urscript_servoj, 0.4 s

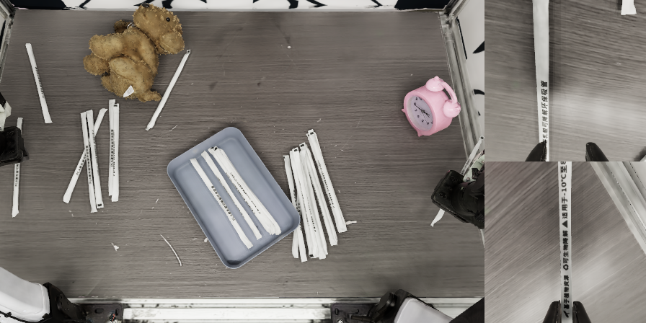R joints -31 80 47 -43 1 4, 230 -448 69, 19 -14 -97, -58 -81 1, 7. L joints 26 108 76 -51 1 15, 327 454 53, 7 1 -100, 18 -98 0, 27. Camera 52 -29 843, 32 0 -95, 0 -100 0
servoj([-0.5420, 1.3968, 0.8277, -0.7579, 0.0126, 0.0774]) # right
rq_move(233) # right
servoj([0.4556, 1.8837, 1.3283, -0.8976, 0.0132, 0.2624]) # left
rq_move(173) # left

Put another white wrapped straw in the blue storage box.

rq_move(236) # right
servoj([0.4919, 1.9218, 1.3684, -0.8559, 0.0374, 0.3333]) # left
rq_move(172) # left
